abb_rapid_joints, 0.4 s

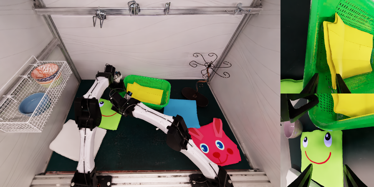R joints 55 148 141 -47 15 73, 398 190 101, 54 31 -78, -23 -84 -49, 64. L joints -7 138 126 -54 23 -7, 550 175 107, 33 -43 -84, -14 -90 40, 31. Camera -58 60 793, 64 -1 -77, -1 -100 0
T_ROB_R: MoveAbsJ [55.4,148.1,140.8,-46.6,15.4,72.6], vmax, fine, tool0;
T_ROB_R: g_MoveTo 63.6;
T_ROB_L: MoveAbsJ [-6.8,137.9,126.4,-54.2,22.6,-7.4], vmax, fine, tool0;
T_ROB_L: g_MoveTo 31.2;

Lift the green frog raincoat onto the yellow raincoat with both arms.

T_ROB_R: MoveAbsJ [56.6,155.8,148.9,-50.4,18.1,74.2], vmax, fine, tool0;
T_ROB_L: MoveAbsJ [-6.7,134.1,124.9,-52.2,23.9,-7.5], vmax, fine, tool0;
T_ROB_L: g_MoveTo 32.0;
